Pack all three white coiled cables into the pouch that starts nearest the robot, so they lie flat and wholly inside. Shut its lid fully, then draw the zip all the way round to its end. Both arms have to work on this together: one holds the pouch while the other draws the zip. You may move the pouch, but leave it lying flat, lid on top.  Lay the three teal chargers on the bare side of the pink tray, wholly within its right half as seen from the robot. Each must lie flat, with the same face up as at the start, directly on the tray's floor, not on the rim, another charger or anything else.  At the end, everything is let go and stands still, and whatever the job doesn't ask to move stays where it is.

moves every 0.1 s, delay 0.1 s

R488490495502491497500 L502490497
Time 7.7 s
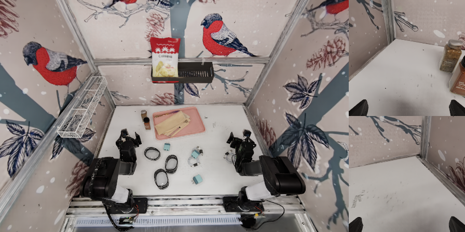C550 R604695370531521593594507467092 L421693369468521592594500533093

R477481489504482495500 L503481495
R466486479502472492495 L512483493494502499500
R459497472498465489495 L521492494489504499500
R454516468491461487493 L530507494481506498495
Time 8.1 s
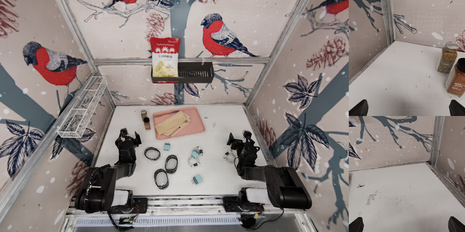C550 R599689366517515597598504482090 L424688368469522593595500531093

R450526466487458486495 L532518491476506499495
R448531464485457487493 L534520488473507499492
R448536462483457488495 L535517486473507499492
R448540459482457490494 L538511484473507499492
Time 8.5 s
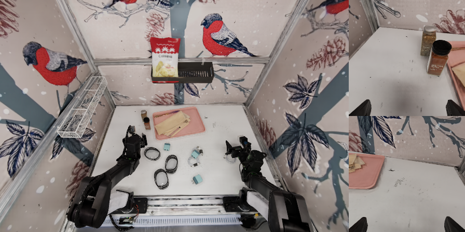C550 R586691357480522595597490522080 L437690366481543588598505519082

R450541457481457491500 L540508482474507499492
R452532457484458492494 L545504480473509498492
R453520458488458492500 L547505480471509498492
R454511458491457492494 L553510482469511497492
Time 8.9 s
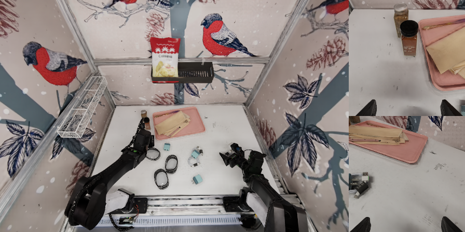C550 R574701348453538579583489555074 L451689364491560580600505507072

R454508456492457491500 L558515483469513497492
R451509451491453491493 L554533481471512498493
R449511447490451491495 L549548480473510499500
R447511443488449490493 L535551481477507500500
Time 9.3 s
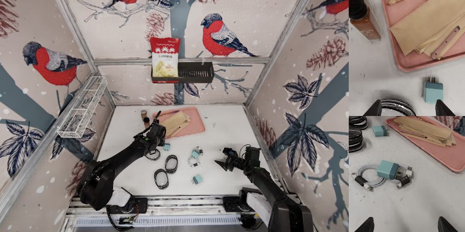C550 R558703337428551547546486587065 L472695361504581558599503490061

R447510440489448490495 L526543485482505499500
R448507441489448490500 L515519493491502498500
R451507445489449489500 L510503499497501497500
R461507455491458490500 L507495502
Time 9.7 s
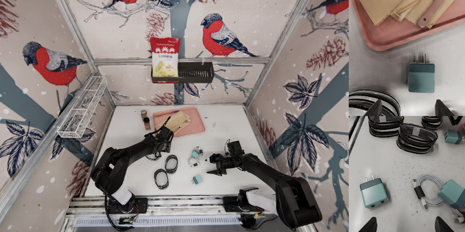C550 R537706322421561496490494599061 L477707357505589545599502485061

R471506464492467491500 L505495503
R488503475494482494500 L505495503
R498501484495491496500 L504495503
R504499489496496497500 L503496502
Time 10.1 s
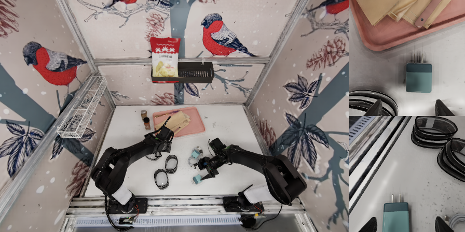C550 R529708315428565474464498593061 L478707358506589545599501485061

R504499491496498497500 L502499500
R504498492496498498500
R503498493496499498500
R502498494496499499500
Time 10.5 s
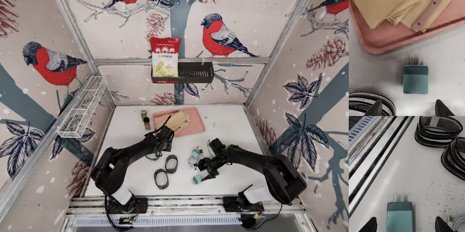C550 R529708314430566472463499593061 L479706358507589546599500485061

R501498495497499499500
R501499497
R500499498
hold
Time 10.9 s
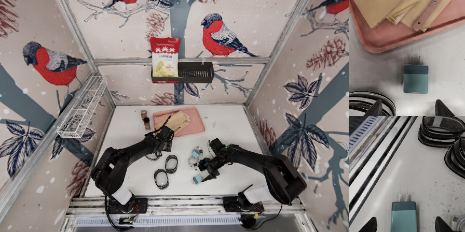C550 R530708313431566471462501593061 L479706358507589545599500485061

hold
hold
hold
hold
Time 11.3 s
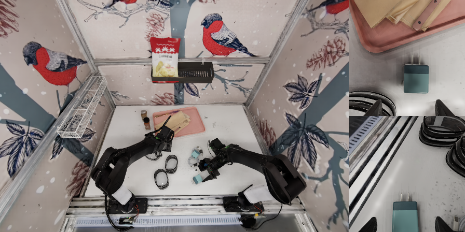C550 R530708312431566470462502593061 L478706358506589545599500485061

hold
R497503501 L503503505
R496507502502500502500 L507506509501501500500
R495515501 L511513514
R495521499501499502500 L514518517502502499500
R497526496 L512521516503502498500
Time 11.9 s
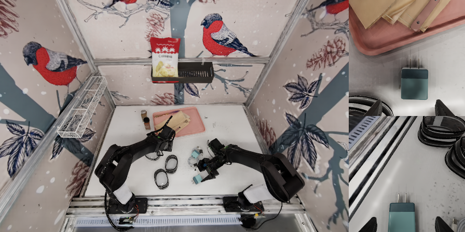C550 R529711313431566470461501592061 L480710360505590543599502485061

R498524497 L510519513504502498500
R499516499 L507511509504502498500
R499512500 L503512504503502499500
R499510499 L500514500
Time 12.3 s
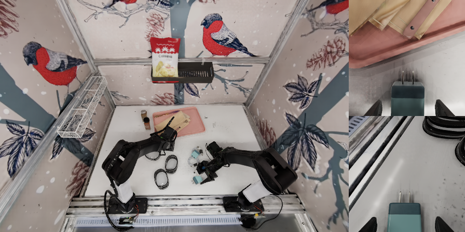C550 R528717312431566469460501592061 L483715363507589545599500484061

R500511498 L498517497
R501510497 L498516496499501501500
R501509497 L498514497
R501510496498501500500 L499510498
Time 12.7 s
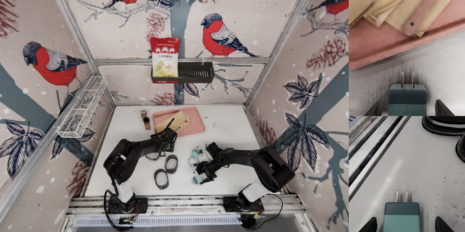C550 R528719312431566470460500592061 L483718363506589544599501484061

R502511495 L499508498
R502510495 L498506497
R502507495 L498507497500501500495
R501504496 L498507496500501500495
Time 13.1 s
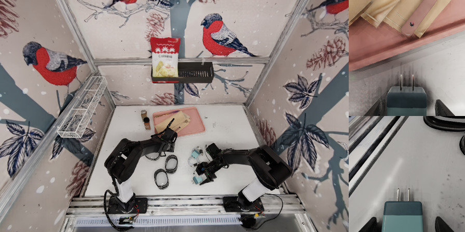C550 R528721312431566469460501592061 L483719363507589545599500484058

R501503496499501500495 L498507497500501501492
R502503496498501500495 L498505497500501501492
R502504495498501500492 L499502499500501500492
R502503496498501500492 L500501500500501500492
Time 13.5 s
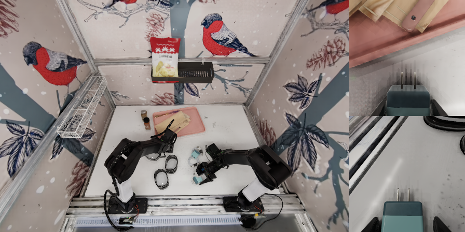C550 R528721312431566469460501592056 L482720362507589545599501484048

R501501498499501500492 L500500500500500500492
R500500500499501500492 L499499500500500500492
R500500501500501500492 L499500500500500500492
R500500500500500500492 L499500500500500500492
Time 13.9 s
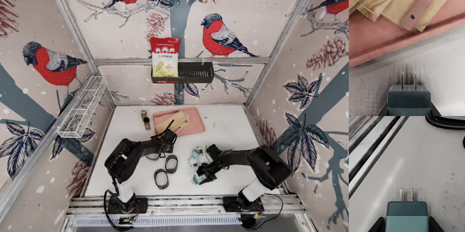C550 R529722311431565469461502592042 L482720362507589545599501483039

R500500500500500500492 L499500500500500500495
R500500500500500500492 L499500500500500500495
R500500500500500500492 L500500500500500500506
R500500500500500500495
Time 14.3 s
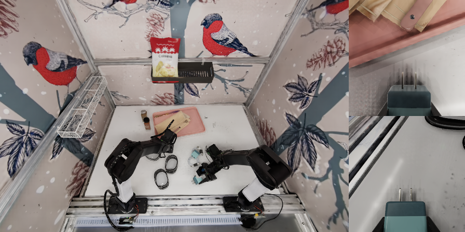C550 R529722311431565469461502592038 L482720362507589545599501483038

R501487499501500500495
R502473498502500501506
R502463498500500500500
R501458500498500499500
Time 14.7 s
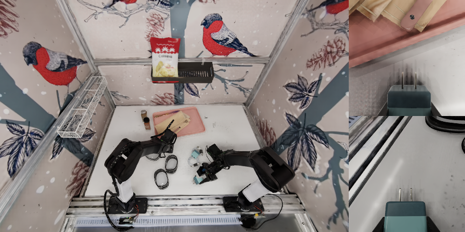C550 R529717310430565470461500592038 L482720362507589545599501483038

R499461513497504498500
R499464524498508499500
R501475547498517499500
R502484568499524499500
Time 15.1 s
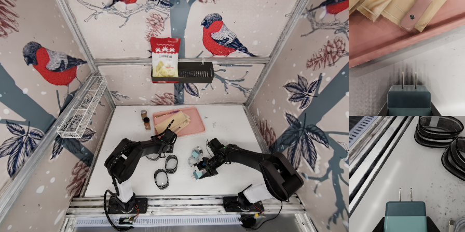C550 R528707318429565475467501594038 L482720362507589545599501483038

R502492581498528499500
R501497587499529499500
R501497591501530499500
R502496595503531499500
